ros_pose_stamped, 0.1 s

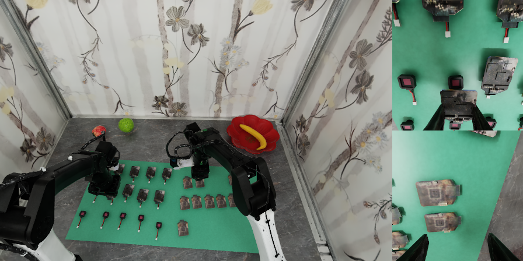R 406 -64 59, 8 6 -100, 99 10 8, 70. L 296 271 47, 5 -2 -100, -3 -100 2, 33. Camera -99 -41 874, 67 -1 -74, 3 -100 4
right_pose: {position: {x: 0.4059, y: -0.0640, z: 0.0591}, orientation: {x: 0.671, y: 0.740, z: 0.046, w: 0.010}}
right_gripper: {position: 0.0703}
left_pose: {position: {x: 0.2964, y: 0.2712, z: 0.0472}, orientation: {x: 1.000, y: -0.016, z: 0.023, w: 0.011}}
left_gripper: {position: 0.0332}

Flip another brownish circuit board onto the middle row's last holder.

right_pose: {position: {x: 0.3887, y: -0.0743, z: 0.0391}, orientation: {x: 0.669, y: 0.743, z: -0.007, w: 0.002}}
right_gripper: {position: 0.0696}
left_pose: {position: {x: 0.2830, y: 0.2750, z: 0.0454}, orientation: {x: 1.000, y: -0.004, z: -0.009, w: 0.005}}
left_gripper: {position: 0.0221}
